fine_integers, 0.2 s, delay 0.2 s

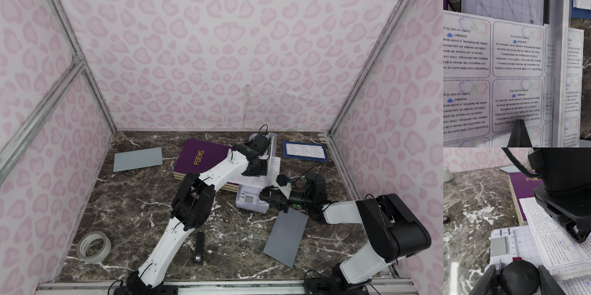R 319 -117 100, 40 85 -35, 90 -43 -1, 46. L 435 -105 77, 31 -36 -88, -26 -92 29, 0. Camera -112 101 889, 65 -5 -76, -5 -100 3
31932,-11673,9984,-18379,-11534,-12703,4570,43470,-10511,7656,27417,-2982,5022,0

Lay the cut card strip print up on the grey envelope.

31273,-13885,11387,-18255,-10601,-11631,6028,42122,-9248,5297,27749,-3002,4583,0
